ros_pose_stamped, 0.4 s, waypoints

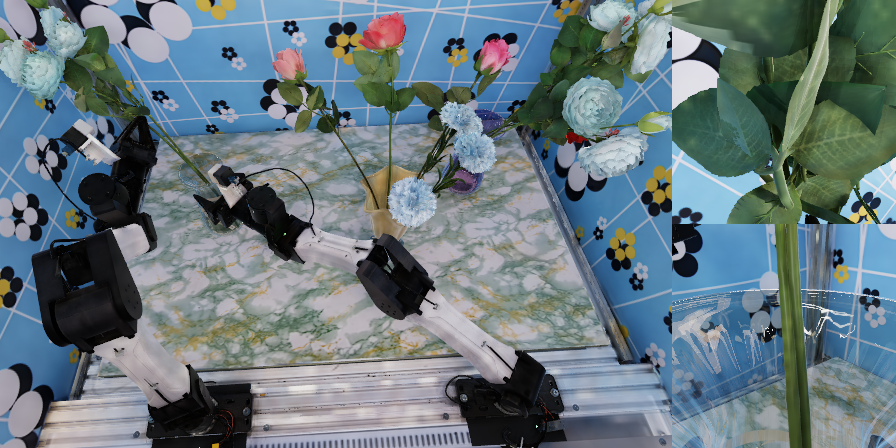R 454 300 153, 59 80 5, 80 -60 0, 72. L 504 402 308, 93 -14 34, -33 -72 61, 18. Camera -88 29 827, 53 -1 -85, -5 -100 -2
right_pose: {position: {x: 0.4539, y: 0.3003, z: 0.1532}, orientation: {x: -0.615, y: -0.309, z: -0.648, w: 0.327}}
right_gripper: {position: 0.0720}
left_pose: {position: {x: 0.5039, y: 0.4024, z: 0.3084}, orientation: {x: 0.552, y: 0.156, z: 0.745, w: 0.340}}
left_gripper: {position: 0.0178}

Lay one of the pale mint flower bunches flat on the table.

right_pose: {position: {x: 0.4539, y: 0.3001, z: 0.1531}, orientation: {x: -0.615, y: -0.310, z: -0.647, w: 0.326}}
right_gripper: {position: 0.0593}
left_pose: {position: {x: 0.5112, y: 0.3940, z: 0.3001}, orientation: {x: 0.552, y: 0.155, z: 0.745, w: 0.342}}
left_gripper: {position: 0.0184}
